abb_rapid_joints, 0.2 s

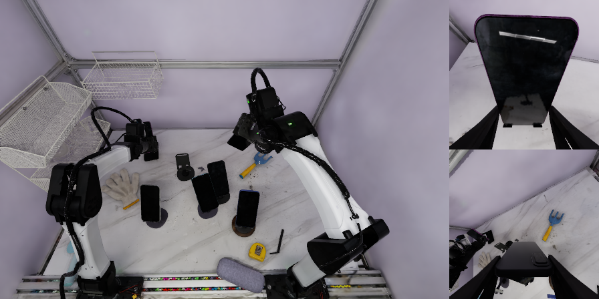R joints 24 94 112 -63 11 44, 393 -154 338, 70 12 -71, -25 -89 -39, 71. L joints -4 119 86 -11 -12 -10, 558 296 94, 71 15 -68, 20 -98 -1, 71. Camera -57 -62 795, 64 -1 -77, -1 -100 1
T_ROB_R: MoveAbsJ [24.1,94.1,112.4,-63.4,10.5,44.3], vmax, fine, tool0;
T_ROB_R: g_MoveTo 71.4;
T_ROB_L: MoveAbsJ [-4.0,119.5,85.9,-11.2,-12.0,-10.1], vmax, fine, tool0;
T_ROB_L: g_MoveTo 71.1;

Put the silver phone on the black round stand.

T_ROB_R: g_MoveTo 57.2;
T_ROB_L: MoveAbsJ [-3.9,118.7,91.4,-17.5,-12.5,-10.4], vmax, fine, tool0;
T_ROB_L: g_MoveTo 57.7;
